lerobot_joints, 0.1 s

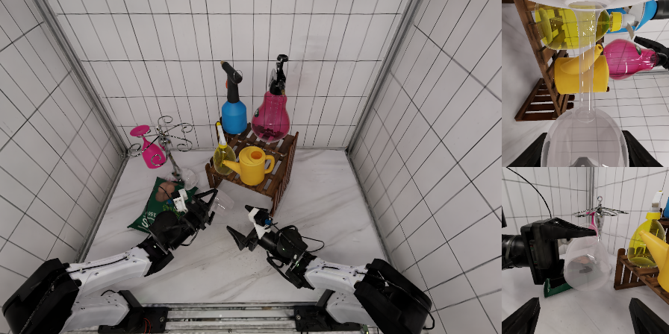R joints 46 70 16 59 -6 1, 238 -30 212, 61 79 7, 79 -61 0, 87. L joints -41 72 26 45 -3 -86, 305 54 222, 79 -62 -2, -2 -6 100, 66. Camera -126 -59 887, 65 -1 -76, -1 -100 0
{"right_j1.pos": 45.7, "right_j2.pos": 70.5, "right_j3.pos": 15.7, "right_j4.pos": 58.8, "right_j5.pos": -6.0, "right_j6.pos": 0.9, "right_grip.pos": 94, "left_j1.pos": -40.5, "left_j2.pos": 72.5, "left_j3.pos": 25.8, "left_j4.pos": 45.3, "left_j5.pos": -2.5, "left_j6.pos": -86.0, "left_grip.pos": 71}

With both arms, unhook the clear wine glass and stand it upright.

{"right_j1.pos": 46.5, "right_j2.pos": 75.2, "right_j3.pos": 21.3, "right_j4.pos": 57.7, "right_j5.pos": -4.7, "right_j6.pos": 1.1, "right_grip.pos": 94, "left_j1.pos": -40.6, "left_j2.pos": 72.6, "left_j3.pos": 25.8, "left_j4.pos": 45.3, "left_j5.pos": -2.8, "left_j6.pos": -85.7, "left_grip.pos": 52}
